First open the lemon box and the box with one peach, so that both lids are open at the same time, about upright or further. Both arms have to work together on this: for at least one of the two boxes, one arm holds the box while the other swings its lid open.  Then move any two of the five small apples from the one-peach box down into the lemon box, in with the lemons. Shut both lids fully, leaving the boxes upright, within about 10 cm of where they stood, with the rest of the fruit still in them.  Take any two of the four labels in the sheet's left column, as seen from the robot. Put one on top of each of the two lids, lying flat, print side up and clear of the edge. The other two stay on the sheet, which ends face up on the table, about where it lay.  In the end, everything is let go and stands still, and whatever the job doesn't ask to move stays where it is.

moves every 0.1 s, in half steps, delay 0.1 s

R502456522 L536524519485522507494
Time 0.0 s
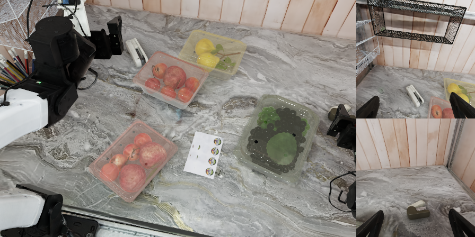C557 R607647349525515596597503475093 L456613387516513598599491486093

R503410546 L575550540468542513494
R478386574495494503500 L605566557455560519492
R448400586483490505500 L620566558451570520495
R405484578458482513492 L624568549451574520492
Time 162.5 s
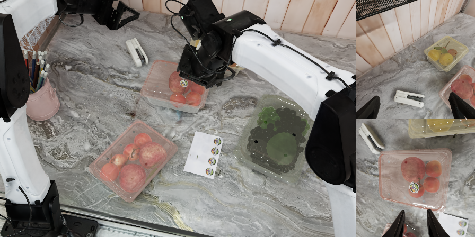C557 R509643370479591536593530478032 L467627417568551552560501420092

R546544401445582468500
R552566404440586463500
R550594413448568465500
R545606420462546471500
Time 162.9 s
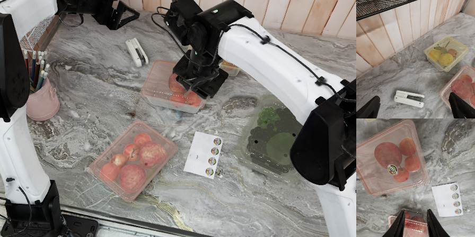C557 R511643359495598520581515443032 L467627417568551552560501420092

R534610436477526476500
R516598458491516485500
R498550488503508495500
R493514505508506500500
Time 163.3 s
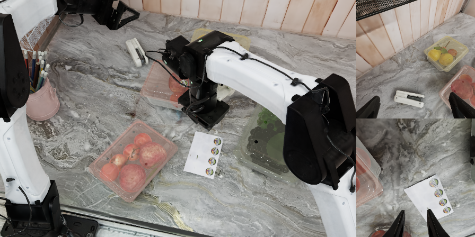C557 R517661348509600503573495432032 L467627417568551552560501420092

R492494512510504500500
R499492504505504497500
R504496499503504495500
R505498497503502493500
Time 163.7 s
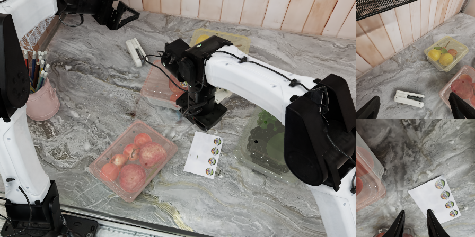C557 R515662349507600506572499431032 L467627417568551552560501420092

R505498497501502494500
R505498497
R505498497
R504498499
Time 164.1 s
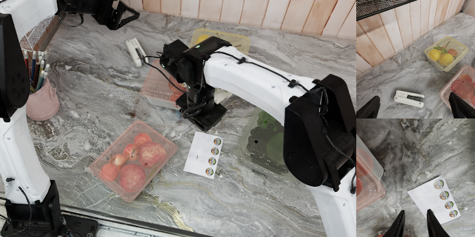C557 R515662349509599507571498430032 L467627417568551552560501420092

hold
hold
hold
hold
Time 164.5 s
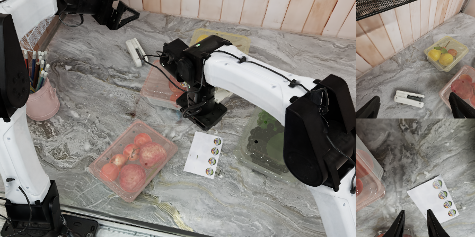C557 R516661349509599507571498430032 L467627417568551552560501420092

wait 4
R500516498
R500530498
R500542498
R502552498
R500554498
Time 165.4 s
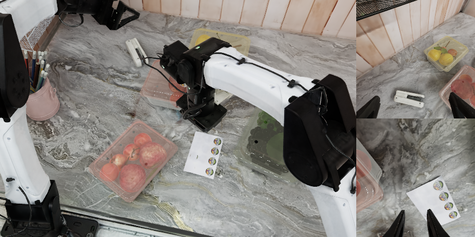C557 R516663349509599507571498430032 L467627417568551552560501420092

R500556500
R500554500
R500550500
R500548498
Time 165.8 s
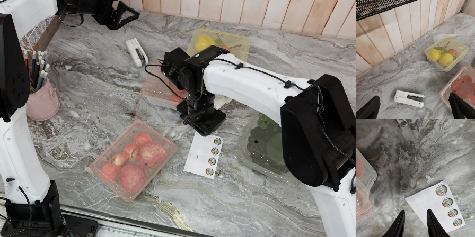C557 R516667349509599508571499430032 L467627417568551552560501420092

R502550498
R505552495
R505554493
R505546493
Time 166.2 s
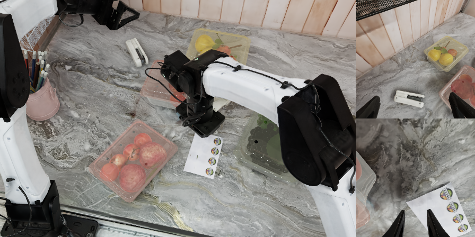C557 R515670349508599508571500430032 L467627417568551552560501420092

R505540493
R505534495
R507534493
R507532493
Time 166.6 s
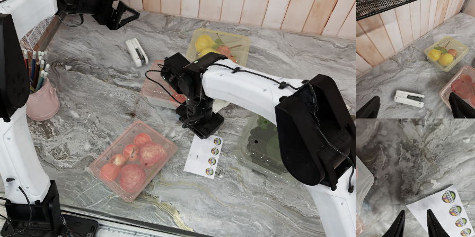C557 R515671350508599509571501430032 L467627417568551552560501420092

R506532491495500497500
R507528493
R503518495
R502510498
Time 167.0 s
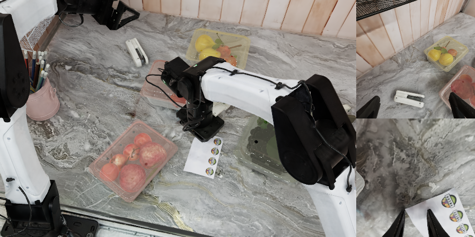C557 R516674349509599507571499430032 L467627417568551552560501420092

R502510498
R502510498
R502510498
R502510498
R502510498
R502510498
R502510498
R502510498
R502510498
R502510498498500498495
R502510498498500498495
R500510500500500500495
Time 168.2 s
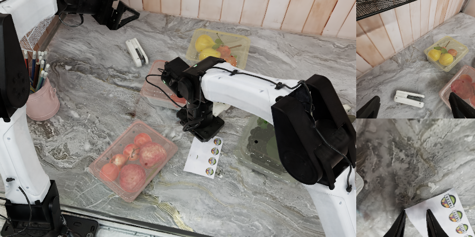C557 R516674349509599507571498430029 L467627416568551552560501420092

R498510500500500500495
R498510500500500500495
R498508500500500500495
R496508503500500502495
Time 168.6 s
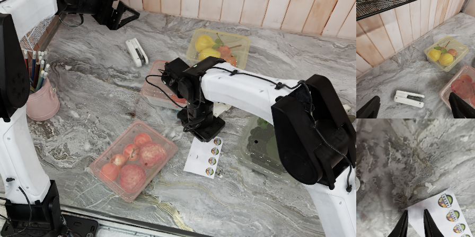C557 R516674348510599506571497430022 L467627416568551552560501420092

R496508503500500502495
R495508505500500502495
R493508505503500504495
R493508505503500504495
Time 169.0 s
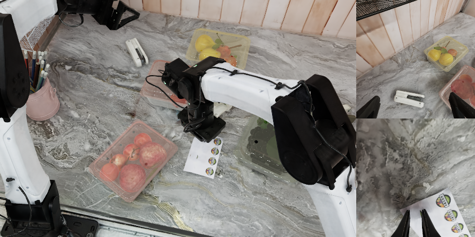C557 R517674348511599506571496430017 L467627416568551552560501420092

R493508505503500504495
R493508505503500504509
R493508505
R493508505
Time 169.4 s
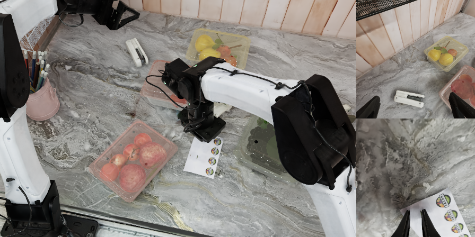C557 R517674348511599506571496430017 L467627416568551552560501420092

R493508505
R493508505
R493508505
R493508505
R493508505
R493508505
R493508505
R493508505
R493508505
R493508505
R495498505
R495486505
R496472503
R496460503
R495422505505500505500
R493384505507500507500
R493350507510500508500
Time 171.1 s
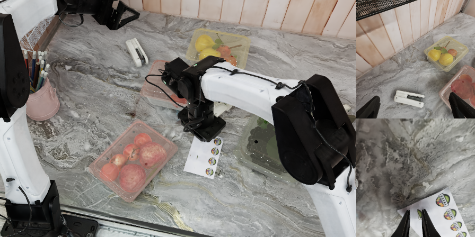C557 R517673348511599505571496430017 L467627416568551552560501420092

R495330505512500510500
R505328515514494509500
R515334526518488507500
R534372558527468503500
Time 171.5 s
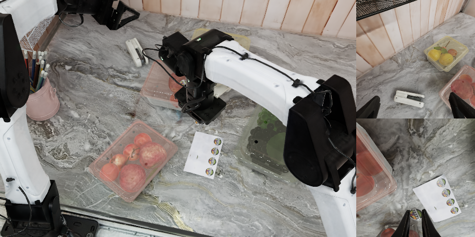C557 R514655352506599511572503431017 L467627416568551552560501420092

R550406588536448497500
R564434618543436491500
R561442641551428492500
R548442649558424495500
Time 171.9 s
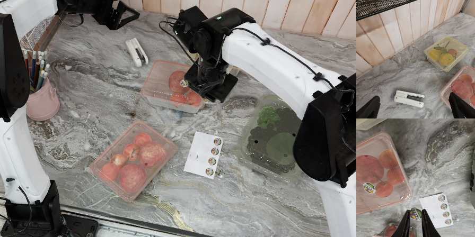C557 R521649363504597522585509447017 L467627416568551552560501420092

R537434654560420496500
R532426659565418497500
R525422664567416499500
R519438645553434502500
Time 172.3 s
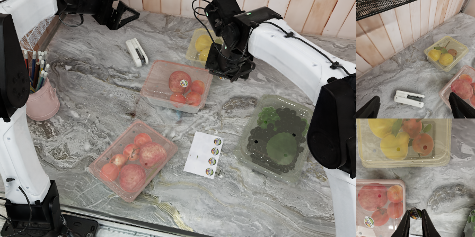C557 R531650384496591542597513481017 L467627416568551552560501420092

R509456629539450502500
R500474612527466503500
R500482600519476504500
R496472564515484505500
